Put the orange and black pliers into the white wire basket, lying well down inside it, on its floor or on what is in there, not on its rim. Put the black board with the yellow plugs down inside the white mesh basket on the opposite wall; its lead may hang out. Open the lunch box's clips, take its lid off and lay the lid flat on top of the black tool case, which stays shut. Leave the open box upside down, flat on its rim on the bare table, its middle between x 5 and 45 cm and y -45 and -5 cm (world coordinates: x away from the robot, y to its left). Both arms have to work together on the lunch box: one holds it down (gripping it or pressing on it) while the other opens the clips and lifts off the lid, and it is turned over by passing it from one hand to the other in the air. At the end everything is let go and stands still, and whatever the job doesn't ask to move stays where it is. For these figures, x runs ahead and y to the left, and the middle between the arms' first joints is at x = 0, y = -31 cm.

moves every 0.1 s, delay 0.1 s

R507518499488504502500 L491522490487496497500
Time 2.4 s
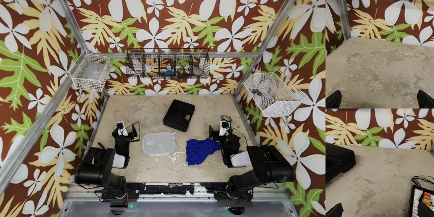C551 R588691366497519598600495504092 L437688366484516597598494518092

R515537498477507503500 L482545479474493494500
R524540503469512505500 L468551468465487490500
R533535509466516506500 L458553460461483488500
R537525510467518507500 L456542457461481486500
R537522507467519507500 L458534456463481485500
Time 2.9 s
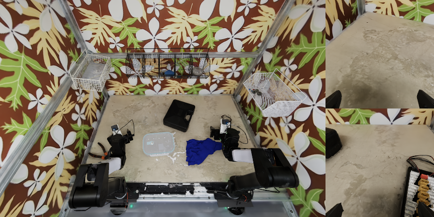C551 R594700369505544590600498495092 L425698358472542586594494534092

R535521502466519507500 L462526453464481484500
R534521500466518507500 L465522450465481484500
R534520500466518507500 L467516451466482483500
R534518499468518507500 L467510452468482484500
R529508506477514505500 L470504465477484487500
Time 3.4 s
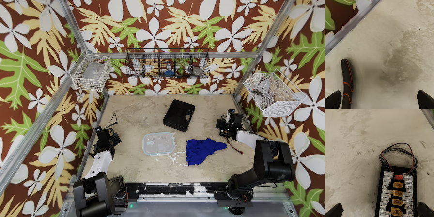C551 R608701377517572568597501474092 L406702345462574555580497560092

R524500513486511503500 L474499477484487490500
R515500506492507502500 L487500486491493494500
R508502500495505501500 L496499492495496496500
R504504495496504501500 L502500494497499497500
R504502497497503500500 L501499496498499498500
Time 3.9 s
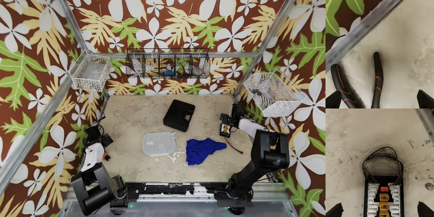C551 R614701382520581556594500465092 L398702338462585537571501571092

R504501499498503500500 L500497499
R504500500 L499497500
R504499502 L499497500
R503498502 L499498500
R502499501
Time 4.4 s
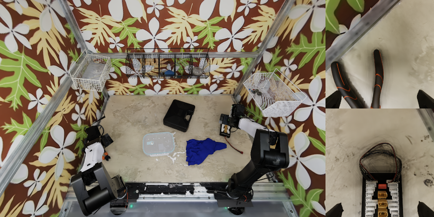C551 R615702381521582553593500463092 L398701338463586536571501571092

R501499500
hold
hold
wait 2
R501506502 L497506503500501499481
R502512503 L494512506499501499481
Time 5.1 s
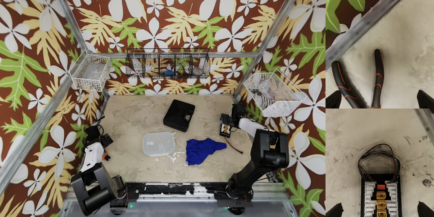C551 R615702381522582553593500463092 L398701337463586535570501571088

R503521505 L491520510499502498469
R503526506501499500500 L489524515499503499479
R502526505 L489523515501503501490
R500526503 L490521515502503502500
R499518501 L492517512504503503500
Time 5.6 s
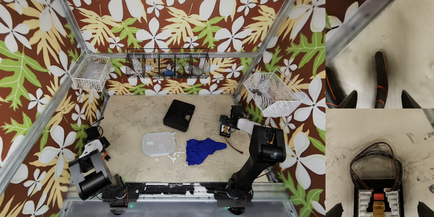C551 R617709383522583552592499462092 L395711339467589531570501572053

R498511501 L494518509503503502500
R498506500 L498514504502502502500
R498505499 L500510501
R497506497500498500460 L502506499500502501460
R497507496499498500460 L502506498500502501460
